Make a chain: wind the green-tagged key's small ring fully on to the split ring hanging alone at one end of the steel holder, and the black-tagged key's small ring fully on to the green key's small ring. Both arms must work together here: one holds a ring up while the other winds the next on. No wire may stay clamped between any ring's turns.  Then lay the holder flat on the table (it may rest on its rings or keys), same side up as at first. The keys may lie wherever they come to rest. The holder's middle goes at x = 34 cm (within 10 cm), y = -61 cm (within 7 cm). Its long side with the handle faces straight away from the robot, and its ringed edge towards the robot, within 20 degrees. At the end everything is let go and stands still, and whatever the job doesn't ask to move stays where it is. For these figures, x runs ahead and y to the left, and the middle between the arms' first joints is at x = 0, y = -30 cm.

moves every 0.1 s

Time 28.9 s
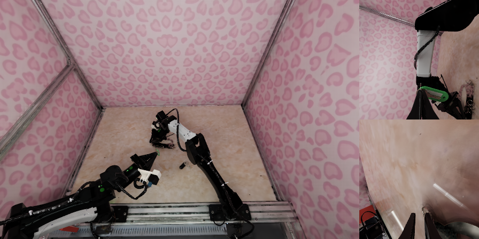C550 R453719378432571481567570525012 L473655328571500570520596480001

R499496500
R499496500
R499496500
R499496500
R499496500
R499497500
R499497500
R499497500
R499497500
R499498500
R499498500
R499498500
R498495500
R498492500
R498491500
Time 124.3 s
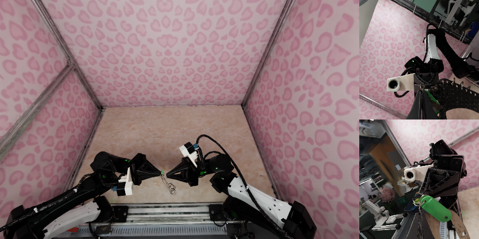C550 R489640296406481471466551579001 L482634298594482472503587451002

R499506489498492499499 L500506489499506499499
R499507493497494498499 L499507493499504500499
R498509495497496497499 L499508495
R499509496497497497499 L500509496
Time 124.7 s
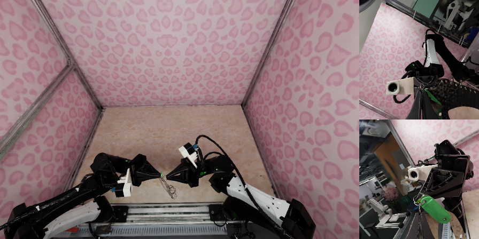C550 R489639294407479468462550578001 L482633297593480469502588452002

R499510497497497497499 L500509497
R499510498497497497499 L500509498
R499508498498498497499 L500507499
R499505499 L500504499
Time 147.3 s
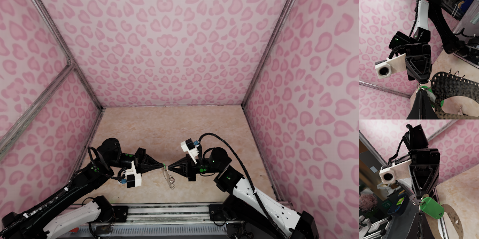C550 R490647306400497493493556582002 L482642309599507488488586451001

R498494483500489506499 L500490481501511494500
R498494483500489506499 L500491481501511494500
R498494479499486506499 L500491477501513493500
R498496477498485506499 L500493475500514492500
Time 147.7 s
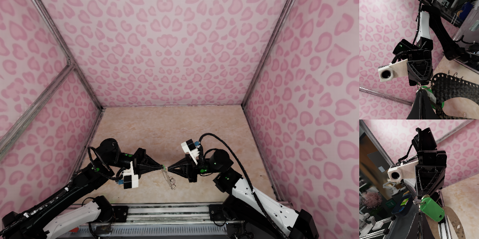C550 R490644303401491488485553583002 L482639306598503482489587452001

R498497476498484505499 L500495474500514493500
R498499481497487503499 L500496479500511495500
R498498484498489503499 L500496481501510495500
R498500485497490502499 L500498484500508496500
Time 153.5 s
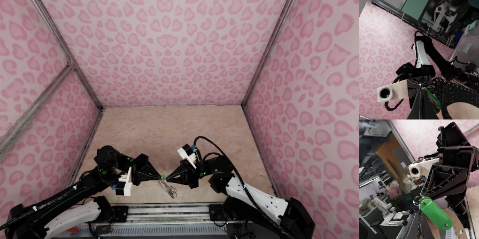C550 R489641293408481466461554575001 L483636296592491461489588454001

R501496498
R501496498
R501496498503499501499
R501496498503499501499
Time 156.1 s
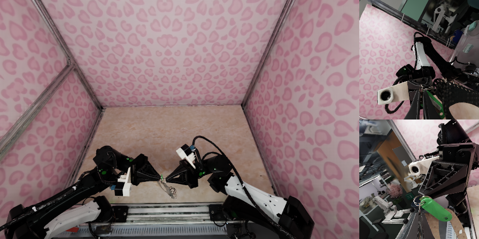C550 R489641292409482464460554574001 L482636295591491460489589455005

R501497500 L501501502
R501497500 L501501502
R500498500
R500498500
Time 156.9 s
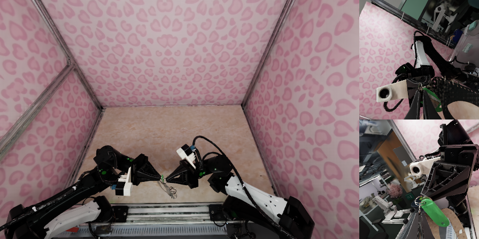C550 R489641292409481464460553574001 L482636296592491461489588454005

hold
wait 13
R500503507500505497499 L500502507500495502500
R501505514500510495499 L501504515500490505500
R501507519500513493499 L500507520500488507500
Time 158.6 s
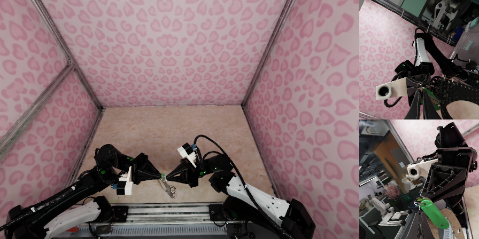C550 R489640295407482468464553577001 L483636297593493465489588454005

R500510520500513492499 L499510521500487507500
R498514519499511491499 L499513519499489507500
R497515513498507492499 L499512512498492506500
R498513510499506494499 L499509510499493505500
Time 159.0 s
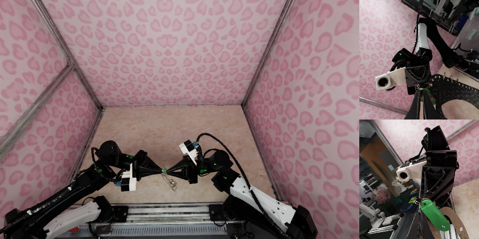C550 R489642299403487478475555580001 L483638302596498474489588453005

R499510508500505495499 L499507508500494504500
R500508508500505496499 L498505509500494504500
R501506508501505496499 L498504509500494504500
R501506508501505496499 L498504509500494503500
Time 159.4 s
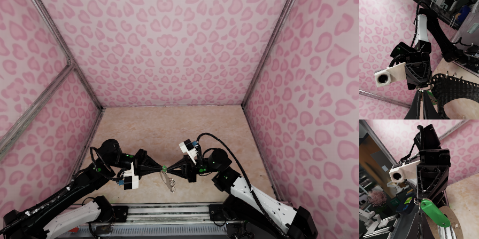C550 R489644303402491484482556581001 L483640305598503480488587452005

R501506506501505496499 L498504507501495503500
R501505503501503497499 L498503504501497502500
R501503501 L498501501
R501502499
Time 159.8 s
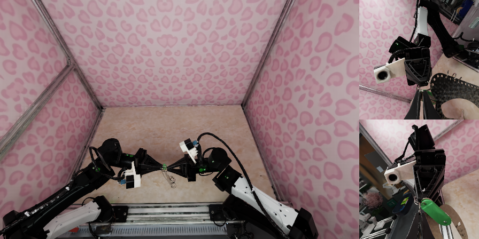C550 R489645304401494488487557581001 L483641307599505484488586451005

R501501498 L498499499
R501501498 L498498499
R501500498 L498498498
R501500498 L499498498
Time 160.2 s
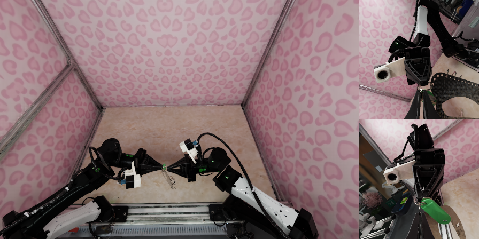C550 R489645304401495488487557581001 L482641307599505485488586451005

R501499498 L499498498
hold
hold
hold
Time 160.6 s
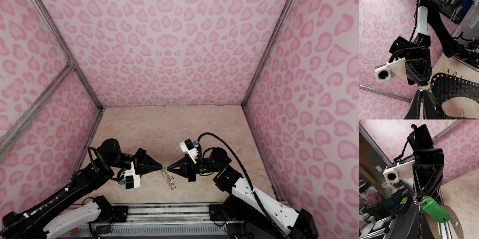C550 R489645304401495488487556582001 L482641307599505485488587452005

hold
hold
hold
hold
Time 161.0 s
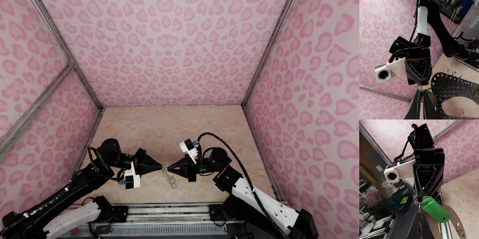C550 R489645304401495488487556582001 L482641307599505485488587452005

hold
hold
hold
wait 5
R500502505499503498499 L500502506500497502500
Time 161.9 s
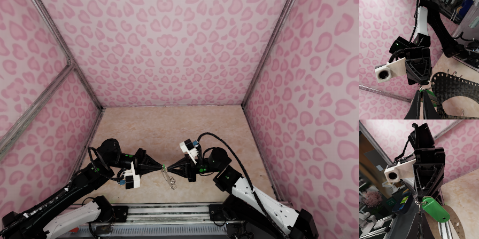C550 R489645304401495487487556582001 L482641307599505484488587452005

R500504509500506497499 L500504510500495503500
R500505512500508496499 L500506513499493504500
R500506511500507496499 L501507512499493504500
R500507511501507496499 L501508513501493504500
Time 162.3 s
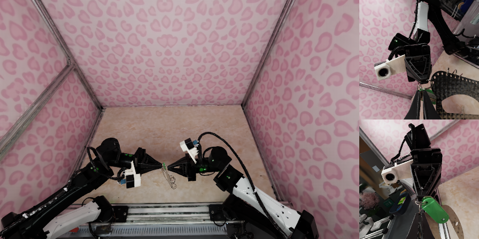C550 R489645305400497491491556582001 L482641309599507488488587452005

R500508512504507496499 L501508514503492504500
R500508513506508496499 L500508515505492504500
R500508514507508496499 L500508515506492505500
R499508513507508496499 L500508515506492505500
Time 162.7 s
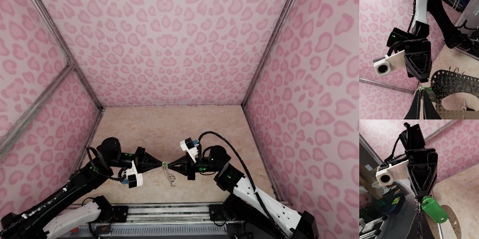C550 R489646308400500496497552585001 L482642311599510493488589456005

R500507511505506497499 L500507512504493504500
R499506508503505498499 L501507510502495503500
R499505506501503499499 L501506507501496502500
R499504505 L501505506500497502500
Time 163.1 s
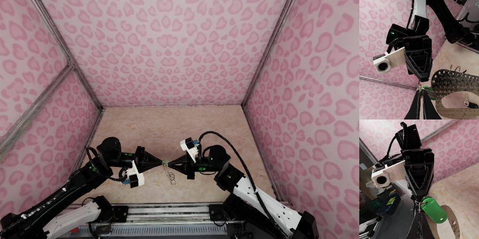C550 R489647309400501499500549587001 L482642312599511497489591459005

R500504504 L501505505499498502500
R499504503 L501505505499498502500
R500504503 L501504504
R500504502 L500502503
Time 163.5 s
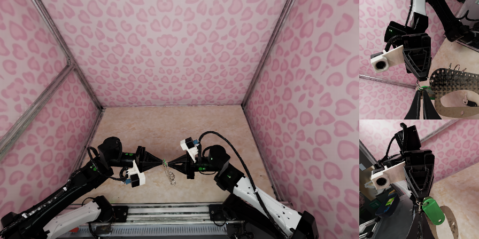C550 R489647310400502500501549587001 L482643313599512498488590459005

R500503501
R500503501
R500503500
R500503500
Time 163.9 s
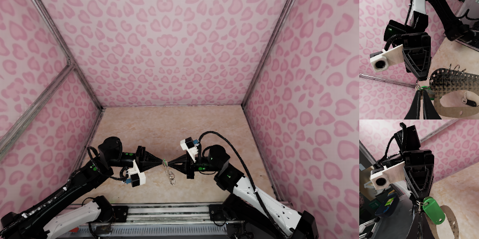C550 R489647310400502501501549587001 L482644314599513499488590458005

R500503500
R500502500
hold
hold
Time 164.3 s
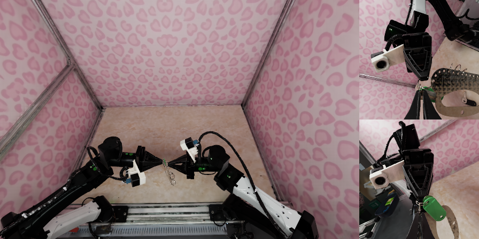C550 R489648310400502501502549587001 L482644314599513499488590458005

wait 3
L500500500
L499500501
hold
hold
L500500499500501500495
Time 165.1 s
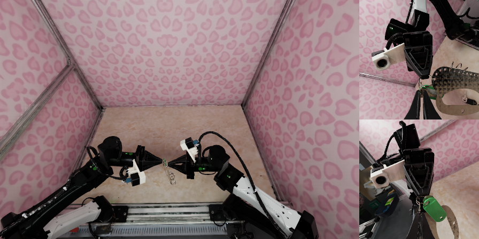C550 R489648310400502501502549587001 L481644314599513500488590458003

L501500498500501500495
hold
hold
hold
L500500499500501500505
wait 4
R501498496497498501499 L501498493496502496514
R502496492493495502499 L501496488493504493507
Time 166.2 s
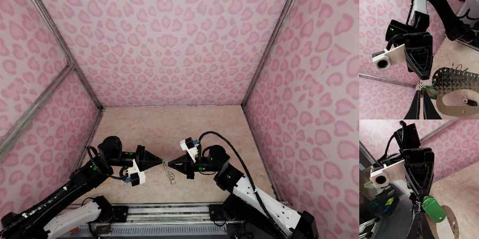C550 R489648310400502500501550587001 L482643314599512498489590458008

R502495489491493503499 L501495485492506492500
R502495487491492504499 L500495483491508493500
R502495486493491505499 L500492483494509493500
R502494486496491505499 L500493482496509494500
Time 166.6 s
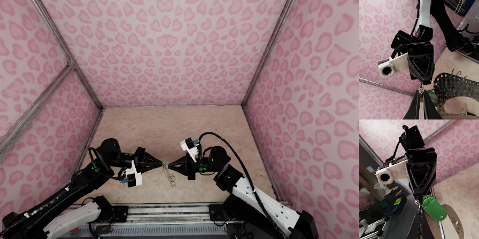C550 R490647307400498494494556583001 L482641310599505490491588453007

R502492485498490506499 L500494482497509494500
R501492484498489506499 L500495481498509494500
R500492484499489506499 L499496483498508494500
R500492485499490505499 L499497485498507495500
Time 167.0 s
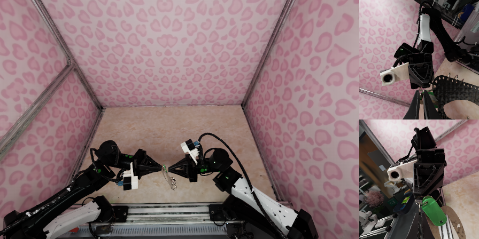C550 R490645303401492486484555582001 L482639305598500481491588453007

R500493487499492504499 L499497488498506496500
R501494488499492504499 L500498489498505497500
R500496488499493503499 L500499490498505497500
R499496487498492503499 L501502490497504497500
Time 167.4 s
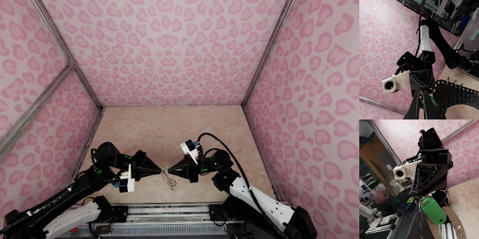C550 R490643301403487479475554581001 L482636301596495473492589455007

R499497488498493502499 L501503493497503498500
R499498491498495501499 L501505496496501499500
R500499494498497500499 L501505500496499501500
R500500496 L502508502495499502500
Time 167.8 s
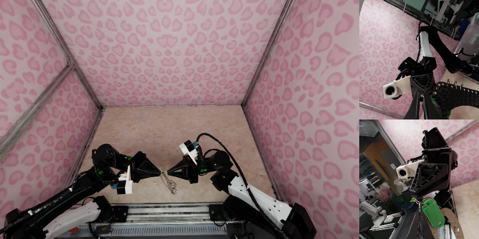C550 R490643299404486475472554579001 L482635299595492469493590456007

R500501496 L502508502495499502500
R500501497 L502508502495498502500
R500501497 L502508503496498502500
R500500498 L502507503496498502500
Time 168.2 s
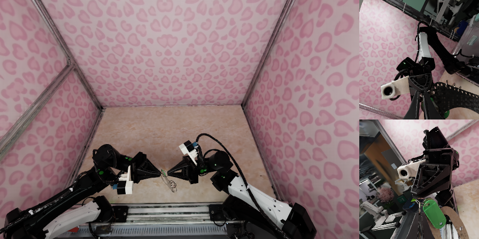C550 R490643299404486474471555578001 L482636299595493469492589455007

L501505504497497501500
L501503503498498501500
L501502503
hold
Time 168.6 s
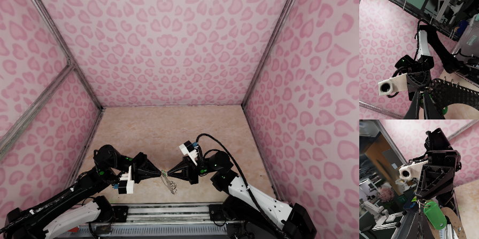C550 R490642298404486474471555578001 L482638299595493470491588453007

hold
hold
hold
hold
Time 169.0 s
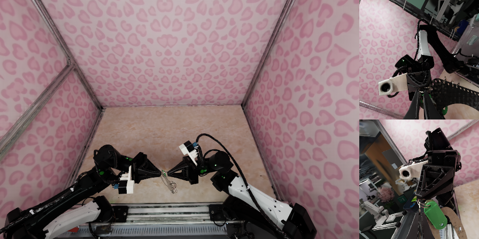C550 R490642298404486474471555578001 L482638299595493470492588453007

hold
hold
hold
hold
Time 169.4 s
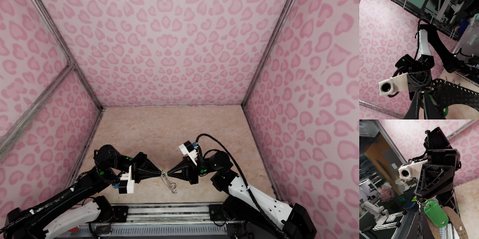C550 R490643298404486474471556578001 L482638300595493471492588453007

hold
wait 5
R499501505501503499499 L500501505497495500500
R499502509501506497499 L500504511494490500500
R499502513502509495499 L500506516490485501500
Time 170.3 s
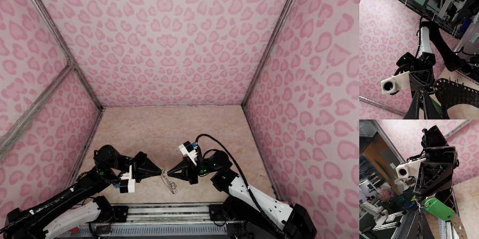C550 R490644299404488475473557578001 L482638301596493474493587451007

R499500516503512495499 L499509518488483501500
R499498513503510497499 L499507514490487501500
R499500514503510497499 L500509513490488502500
R499500514503509497499 L500509512490489502500
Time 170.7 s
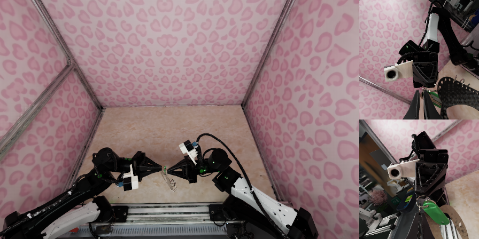C550 R489645302402493483482558579001 L482639305599492488500583444007

R499498513503508497499 L499509511490490502500
R500495510504506499499 L499507508492492501500
R501494509504506499499 L499507508492493501500
R501494509504506499499 L499507507492493501500
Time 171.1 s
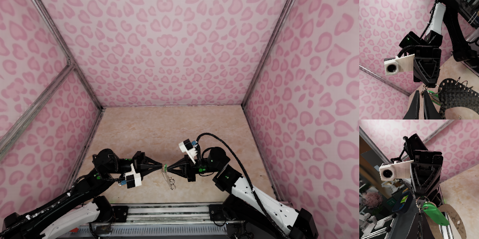C550 R489647305401498489490559580001 L482641309600494498504578438007

R501493509504507499499 L498507508492492501500
R501493509505507499499 L498507507492492501500
R501493507505505500499 L499506505494494501500
R501492504505503501499 L499505502496496500500
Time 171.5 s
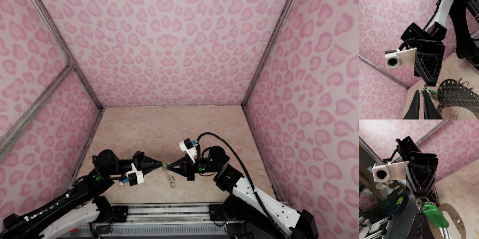C550 R489648307400501494496559581002 L482642311600495506508575434007

R501490502504502502499 L499504500497498500500
R501489501504501503499 L499503499
R501488501505501503499 L499502498
R501488500505500503499 L499501497
